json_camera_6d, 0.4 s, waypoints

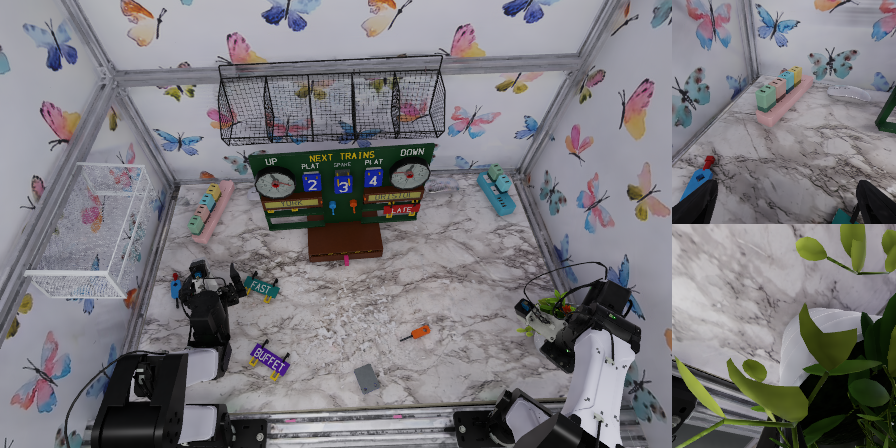R 477 269 811, 21 43 88, 72 -67 16, 5. L -303 123 925, -28 -62 74, 95 -27 14, 94. Camera 945, -2 -57 -82
{"right": {"position": [0.477, 0.269, 0.811], "rotation": [-0.657, -0.600, 0.456, 0.723, -0.673, 0.156], "gripper": 0.005}, "left": {"position": [-0.303, 0.123, 0.925], "rotation": [-0.115, -0.740, -0.663, 0.953, -0.271, 0.138], "gripper": 0.094}}

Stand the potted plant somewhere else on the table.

{"right": {"position": [0.475, 0.268, 0.813], "rotation": [-0.660, -0.607, 0.443, 0.724, -0.672, 0.157], "gripper": 0.026}, "left": {"position": [-0.303, 0.123, 0.925], "rotation": [-0.115, -0.740, -0.663, 0.953, -0.271, 0.138], "gripper": 0.094}}
